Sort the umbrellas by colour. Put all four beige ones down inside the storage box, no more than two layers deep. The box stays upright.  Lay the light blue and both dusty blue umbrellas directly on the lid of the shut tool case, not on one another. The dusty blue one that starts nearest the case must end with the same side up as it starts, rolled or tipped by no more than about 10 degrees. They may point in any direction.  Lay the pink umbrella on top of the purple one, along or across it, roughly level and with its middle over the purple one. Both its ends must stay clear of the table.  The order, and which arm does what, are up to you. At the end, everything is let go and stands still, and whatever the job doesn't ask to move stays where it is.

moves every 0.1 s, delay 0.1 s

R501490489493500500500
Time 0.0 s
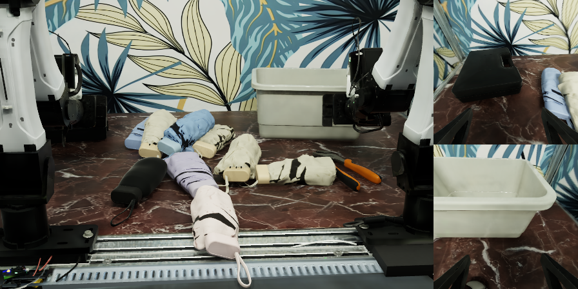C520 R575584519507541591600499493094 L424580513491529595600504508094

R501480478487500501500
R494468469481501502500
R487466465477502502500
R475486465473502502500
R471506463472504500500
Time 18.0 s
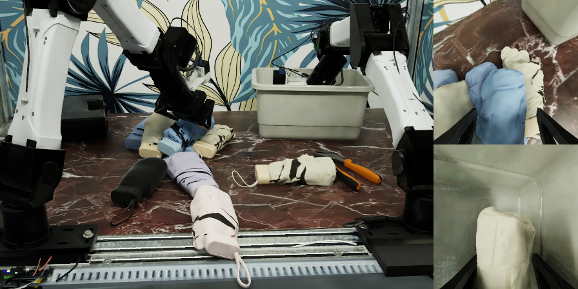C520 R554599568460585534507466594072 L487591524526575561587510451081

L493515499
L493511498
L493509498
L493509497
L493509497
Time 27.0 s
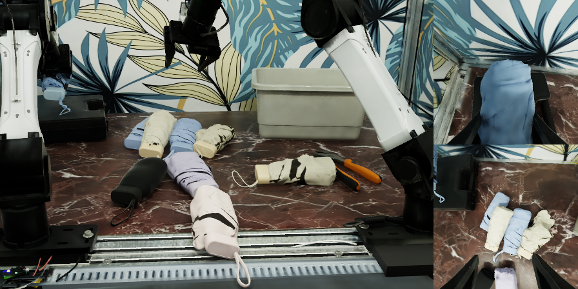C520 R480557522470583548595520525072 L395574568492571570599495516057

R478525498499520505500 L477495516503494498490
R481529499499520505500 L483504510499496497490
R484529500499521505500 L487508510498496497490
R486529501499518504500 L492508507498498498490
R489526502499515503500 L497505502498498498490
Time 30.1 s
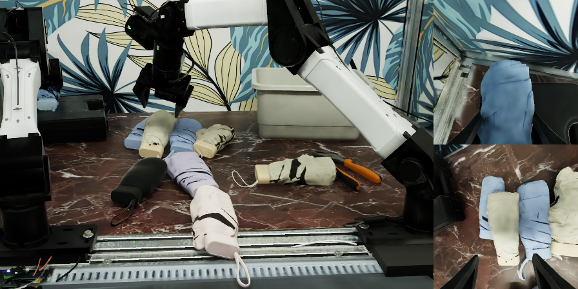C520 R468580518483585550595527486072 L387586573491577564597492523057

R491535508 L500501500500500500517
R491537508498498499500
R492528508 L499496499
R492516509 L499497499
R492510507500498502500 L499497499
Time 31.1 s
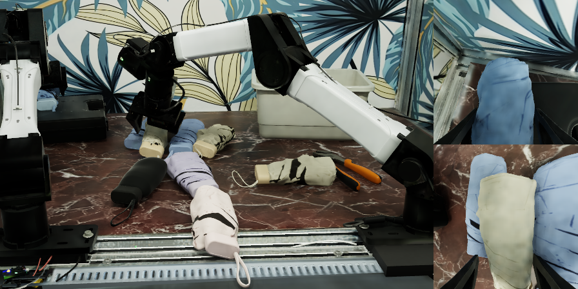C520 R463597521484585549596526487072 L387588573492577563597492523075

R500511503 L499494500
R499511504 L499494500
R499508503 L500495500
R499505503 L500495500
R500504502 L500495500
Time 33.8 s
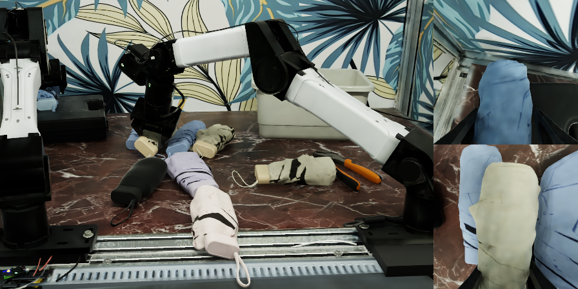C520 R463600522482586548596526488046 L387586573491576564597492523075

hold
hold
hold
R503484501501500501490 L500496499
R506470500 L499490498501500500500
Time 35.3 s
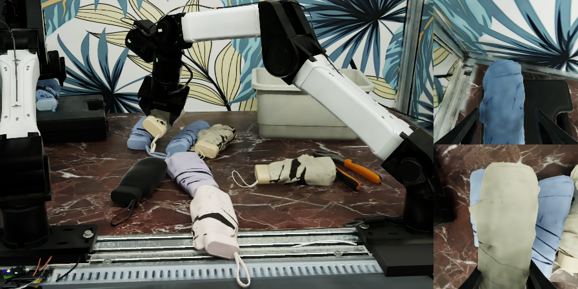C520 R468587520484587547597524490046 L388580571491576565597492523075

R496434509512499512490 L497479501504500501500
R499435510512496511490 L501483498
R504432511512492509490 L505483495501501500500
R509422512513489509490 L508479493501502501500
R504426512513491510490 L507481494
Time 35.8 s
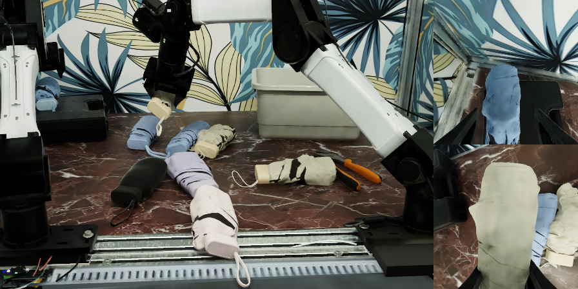C520 R471576522480584550597525496046 L388574570491574566597492523075

R511430512511486508490 L513483492500503501500
R518439512509481505490 L521487490497505500500
R513450508507483504490 L520492492497505500500
R519454511507482502490 L525494491496506501500
R522457510506479500490 L528496488495506501500
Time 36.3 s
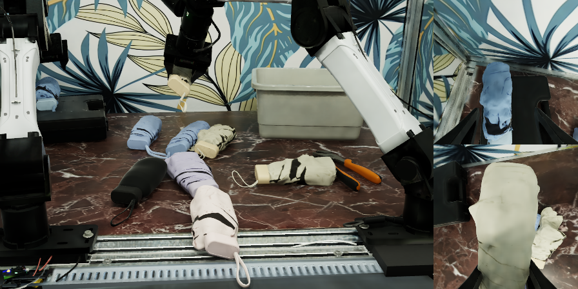C520 R480565527475583550597523511046 L393568567492575566598492520075

R528458510505475498490 L531498485493507501500
R532458510505473497490 L533497485493507501500
R535456512507472497490 L533497485493507501500
R533453512509472498490 L533499483492507501500
R530452511510471498490 L532500483492507501500
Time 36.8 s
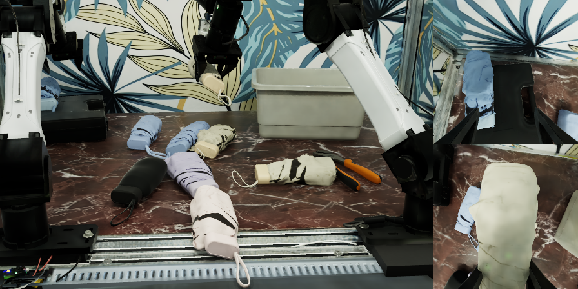C520 R497566533475589538593511535046 L405568562497580560599494513075

R528452511511470497490 L531500483492507501500
R514453507511477501490 L521500487494505501500
R516461508511478500490 L521500487494505502500
R521470508510477498490 L523500485493505502500
R513471505509481500490 L519500487494504502500
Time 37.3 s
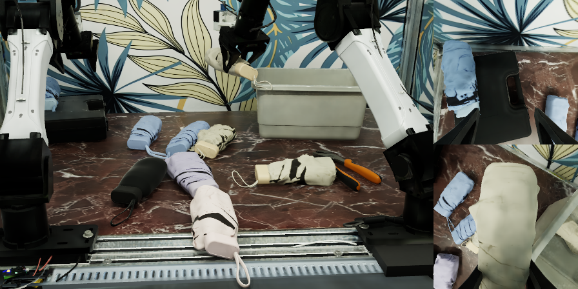C520 R511562537476591533581500558046 L415568557501584554600496506075

R518469510510480499490 L523499487494505501500
R522467513512479497490 L524498486494505502500
R527468516513476496490 L527498484493506502500
R532478517512475494490 L531496483493507502500
R520484512510480497490 L523495487495505502500
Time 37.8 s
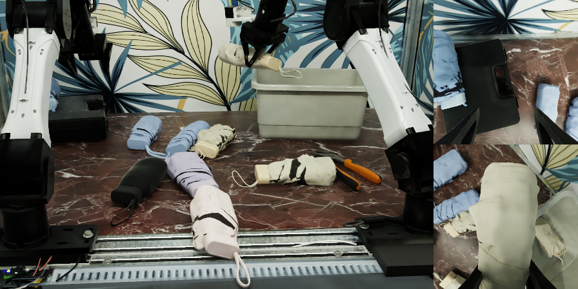C520 R525558541478592533565488575046 L425569553503588547600497500075

R518484512510479497490 L521494488495505502496
R519483513511478497490 L520493488495504502500
R512482511511480499490 L516492491497504502500
R518482513511480499490 L520499490496504502500
R523481515513479499490 L522504488494505502500
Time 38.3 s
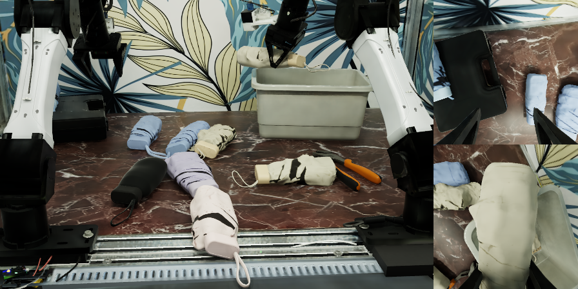C520 R538559545482593533546478586045 L433568549504591541600499494072

R516478514513482501490 L518503489495504502500
R519479515514481501490 L519506488494504502500
R520474516516479501490 L519508489494504502500
R515472515516480502490 L517509490494503502500
R514480514514482503490 L517512490494503502500
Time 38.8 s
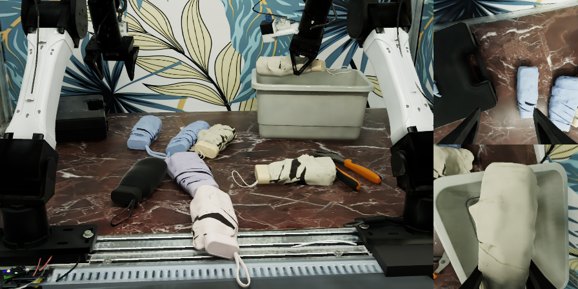C520 R552564549483593531526474593045 L441570545504593536599500488072

R511489513512483504490 L515515491494503502500
R509499512510483505490 L515519490493502502500
R502491510510487505490 L511518491493501502500
R495497510507490507490 L511521491493501502500
R489506508504493507490 L511524491492501502500
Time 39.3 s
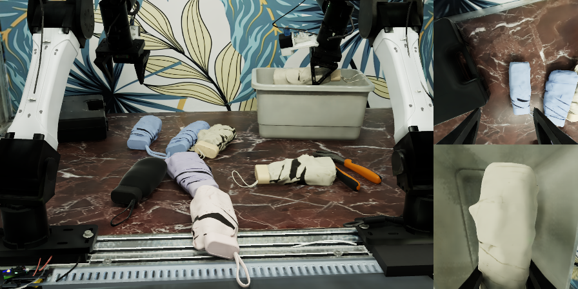C520 R562571552481594530511472595045 L447571543504594533599501484072

R488520506499494508490 L513528490491502502500
R487521505498495508490 L510525492492501502500
R487528504496496508490 L511530491491501502500
R488527503496498508490 L511534490490501502500
R489527503496499508490 L512536489490501503500
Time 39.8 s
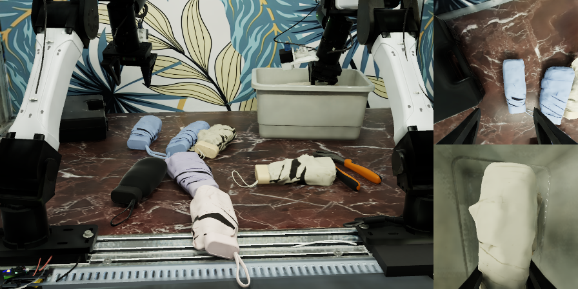C520 R562582552479595523507478597045 L451573541504595531598502481072

R489521503497499508490 L511533491491501502500
R489519503497499507490 L510531492491501502500
R489514503498499507490 L508528494492500502500
R489510505499499508490 L507527494493500502500
R489504507500500508490 L507525494493500502500
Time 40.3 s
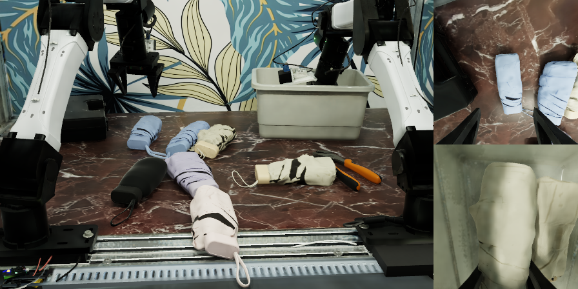C520 R562595551478597513507488599045 L455578539503596526598503479072

R489500507501500508490 L506523494493500502500
R489497505501500507490 L504522494494500502500
R489496504501500507490 L504523494494500502500
R489497504500500507490 L504522494494500502500
R490500503500500507490 L504520495494500502500
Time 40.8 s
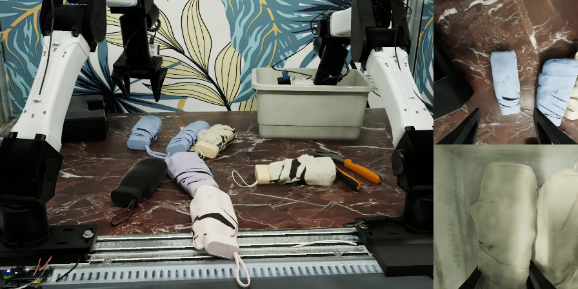C520 R561599552477597511507490599045 L456580538503597524597503478072

R490503502499500507490 L504520496494500502500
R491502500499500506490 L503520496494500501500
R492501500499500505490 L502519497495499501500
R492500500499500505490 L502516497495499501500
R492500500500500505490 L502516497495499501500
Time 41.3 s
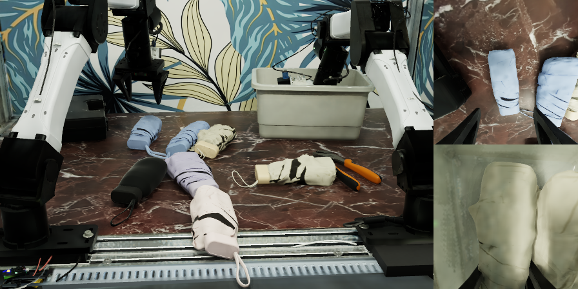C520 R561600553475596511507491599045 L457582537502597523597503477072

R492500499500500505490 L502515497495500501500
R492500499500500504490 L502516497495500501500
R493500499500500504490 L502513497496500501500
R494499499 L502507497
R496498498 L501501499
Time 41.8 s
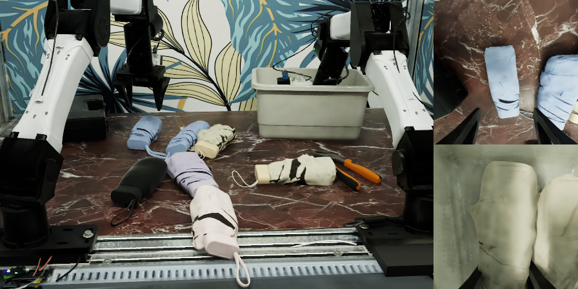C520 R560600553473596511507491599045 L457586537501598519597503477072

R498498498 L500498501
R499497498 L499498501
R501496498 L499498501
R501496498
R501496498
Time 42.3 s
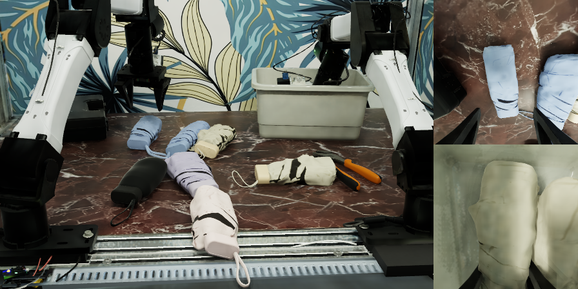C520 R559601553471595511507491599045 L458586537501598519597503477072

R501496498
R501496498
R501497499
R501497499
R501497499
R501497499
R501497499
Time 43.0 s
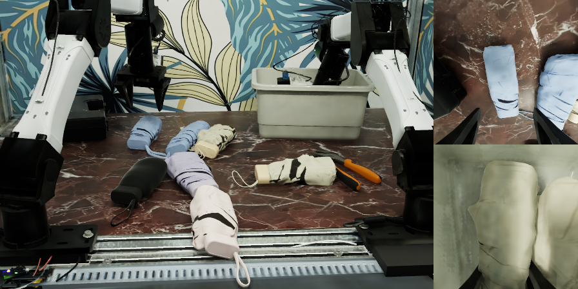C520 R559601553471595511508491599044 L458586537501598519597503477072

R501497500
R500498501
R500498502
R500498503
R500498503
R500498503501500500521 L498514503500496501500
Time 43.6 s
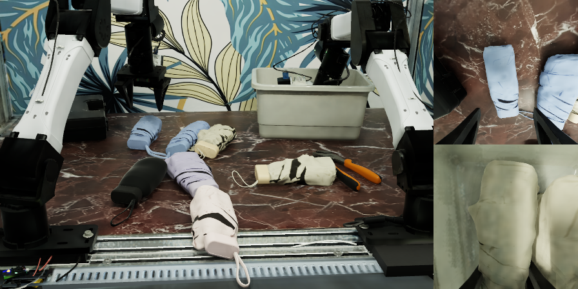C520 R560600552472595510508492599044 L458586537501598519597503477072

R499498503501500500521 L496527506501492503500
R499498503501500500518 L495534508501490503500
R499498505 L496535509500492502500
R499499505 L498532511501494501500
R499501504 L498529509501496501500
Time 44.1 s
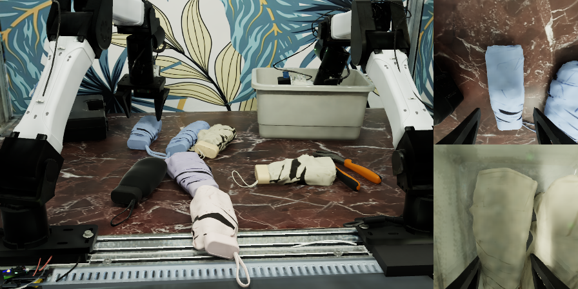C520 R560600552472596509508493599064 L456593538497598519599506484072

R499501504 L498526506500497501500
R499501504 L499522506
R499501504 L499520505
R499501503 L499516503
R499501503 L499514503
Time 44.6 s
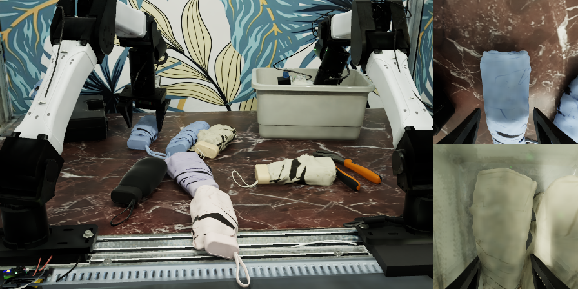C520 R560600552472596509508492599064 L456600540496598520599506486072

R499501502 L499515502499498501500
L499518502
L498519502
L499515501
L499511501
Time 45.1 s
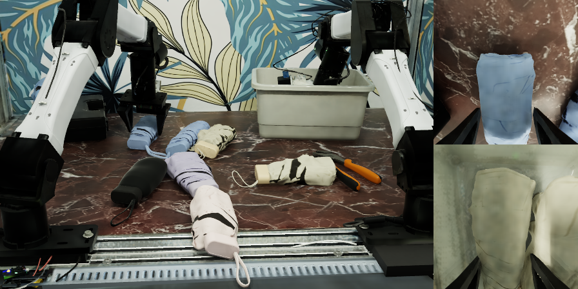C520 R560600552472595510508492599064 L456603541496598520599507487072

L499508501
L499508500
L499508500
L499508500
L499508499
R499502499 L499506500
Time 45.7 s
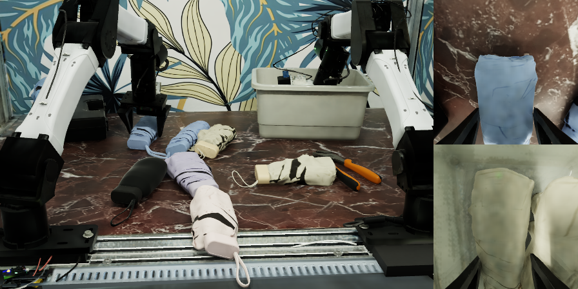C520 R560599553472595511508491599064 L456604541495598520599507487072

R499502499 L499502500
hold
hold
R499502499
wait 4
L500500500500500500460
L500500500500500500460
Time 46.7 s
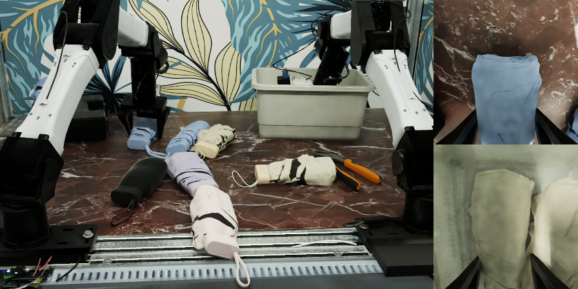C520 R560599553472595511508491599064 L456605541495598519599507488063

L500500500500500500460
L500499500500500500460
L500500500500500500460
L500500500500500500460
hold
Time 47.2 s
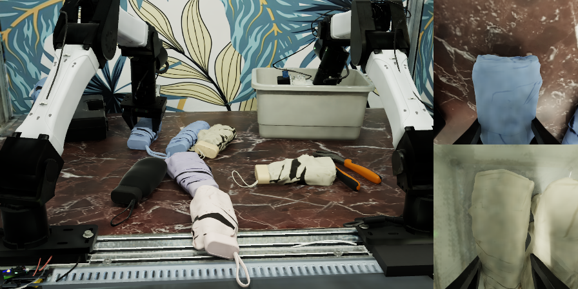C520 R560599553472595511508491599064 L456605541495598519599507488048

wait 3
R500484500503500500500 L501489500
R500467501507500500500 L502479500
R500445502512500499500 L502463500
R500423502517500499500 L503450501
R501429504516500499500 L504458501
R503427502516501498500 L501457498503503499490
R505433499514501497500 L497457494502505500490
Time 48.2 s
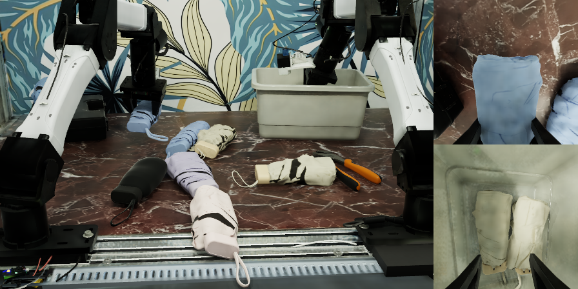C520 R558583555471593524507477597064 L456594542495598520599507488048

R498435494512507497500 L493446495504509500490
R491429491511513498500 L490432500509512499490
R482437487507519500500 L485432502511515499490
R479452483502524502500 L482435501511518499490
R481470482498527503500 L482445501510520499490
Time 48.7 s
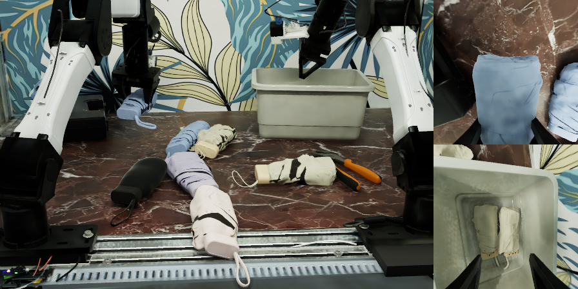C520 R552564554473589537516466593064 L452585541496598521597509479048

R484480482496529503500 L483457499508522500490
R486484482495531504500 L485468497506523500490
R486486481495531505500 L486472498506523500490
R486486481496531505500 L487471501507524500490
R486485481497531506500 L486468503509524500490
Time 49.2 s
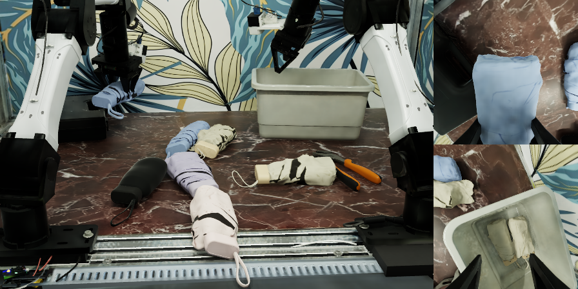C520 R539562549478590538545475586064 L442579539499598522591510459048

R486484482498531506500 L486467504509524500490
R486483483499531506500 L486468503509524500490
R486483484500531507500 L487469503509524500490
R487483484500531507500 L487469502509524500490
R487483485501531507500 L487469501509524500490
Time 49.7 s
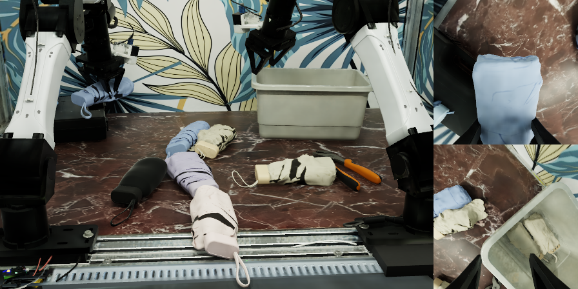C520 R527562543482591537571486569064 L433579539502598521578512439048

R487482487503531508500 L487470501509524500490
R487482487504531508500 L487470501509524500490
R487482488504531508500 L487471501509524500490
R487480490506532508500 L488471500509524500490
R486480491507532508500 L488471500509524500490
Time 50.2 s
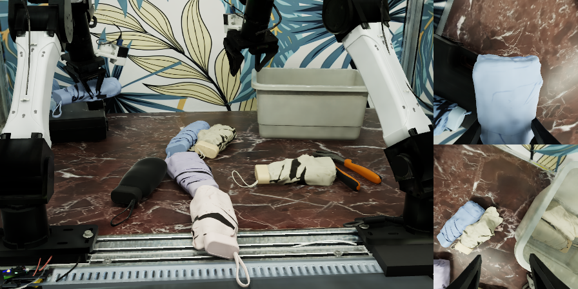C520 R516563536486591539590495543064 L424578539506597522561514422048

R487484493507532507505 L488473500509524499490
R487488494508532507505 L488474500509524499490
R488496496507532505500 L488478501508524499490
R488506497506533504500 L488483502507524499490
R492521499504531502500 L491493504505522498490
